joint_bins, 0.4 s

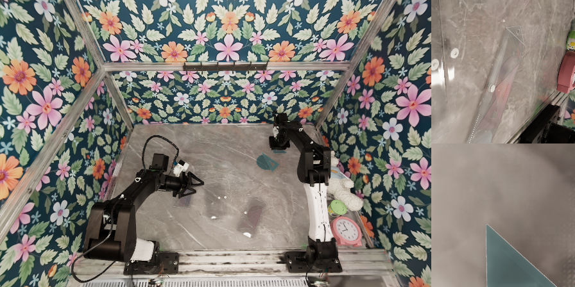R joints 4 147 128 -57 2 5, 550 -273 17, 24 -1 -97, -2 -100 0, 28. L joints -6 82 45 -34 59 -24, 256 138 143, 9 -86 -51, 8 -50 86, 69. Camera -117 62 902, 62 0 -78, -1 -100 -1

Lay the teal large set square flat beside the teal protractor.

125 112 128 115 120 105 109 128 128 128 128 128 128 192
